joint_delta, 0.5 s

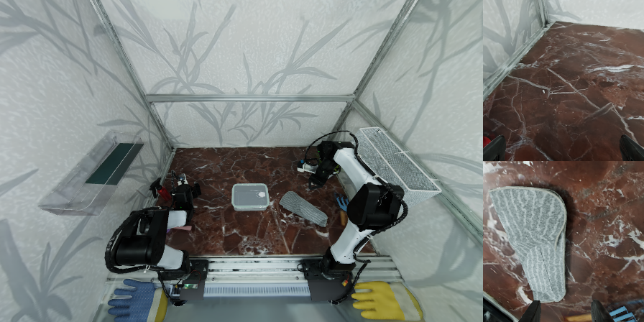R joints -3 109 98 -84 -5 -53, 339 -304 141, -8 11 -99, 75 -65 -13, 42. L joints 1 89 21 42 -21 -5, 369 366 79, 84 35 -42, 36 -93 -6, 95. Camera -51 59 801, 64 0 -77, 0 -100 0

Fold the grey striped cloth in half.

R500491502507503501501
